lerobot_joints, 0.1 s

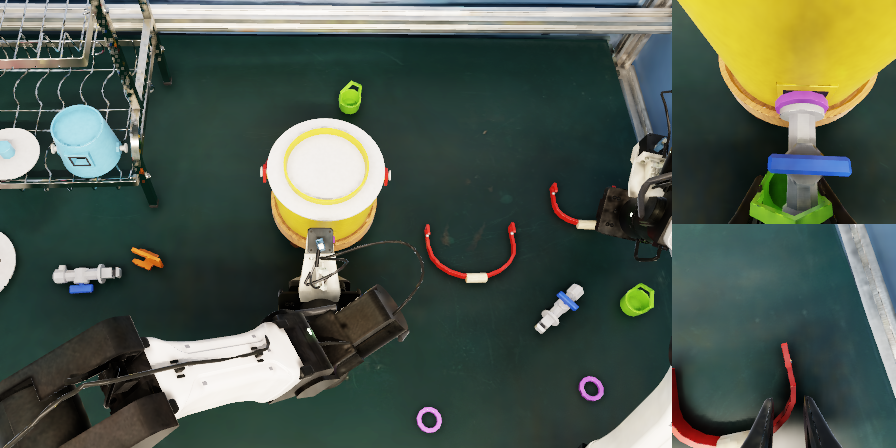R joints -24 112 63 -11 -6 -9, 412 -476 22, 50 -11 -86, -24 -97 -2, 23. L joints -62 115 64 -11 -42 -50, 299 -21 44, 76 0 -65, -1 -100 -1, 35. Camera -4 4 866, 43 -6 -90, -3 -100 5
{"right_j1.pos": -24.1, "right_j2.pos": 112.2, "right_j3.pos": 62.9, "right_j4.pos": -10.7, "right_j5.pos": -6.2, "right_j6.pos": -9.1, "right_grip.pos": 24, "left_j1.pos": -62.3, "left_j2.pos": 114.5, "left_j3.pos": 64.2, "left_j4.pos": -10.9, "left_j5.pos": -41.9, "left_j6.pos": -50.3, "left_grip.pos": 37}

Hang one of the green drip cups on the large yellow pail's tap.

{"right_j1.pos": -24.4, "right_j2.pos": 108.1, "right_j3.pos": 68.4, "right_j4.pos": -27.0, "right_j5.pos": -7.0, "right_j6.pos": -4.9, "right_grip.pos": 35, "left_j1.pos": -61.9, "left_j2.pos": 115.2, "left_j3.pos": 64.5, "left_j4.pos": -9.2, "left_j5.pos": -39.8, "left_j6.pos": -48.9, "left_grip.pos": 21}
